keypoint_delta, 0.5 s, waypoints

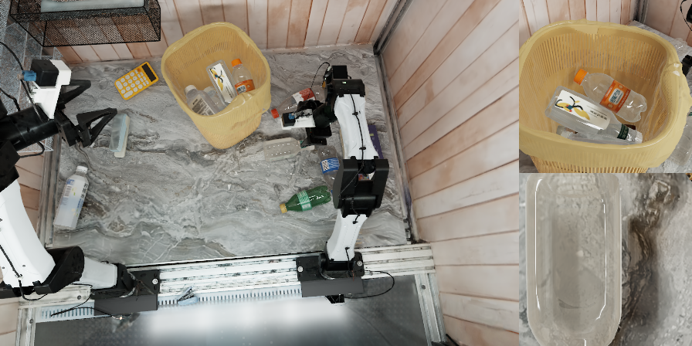R 124 952 389, -48 88 -4, -18 -5 98, 87. L -308 587 305, 68 39 62, 69 -6 -73, 80. Camera 1075, 0 97 26, 100 0 0

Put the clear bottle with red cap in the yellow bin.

R501504494498493484494502493 L500500500500500500500500500
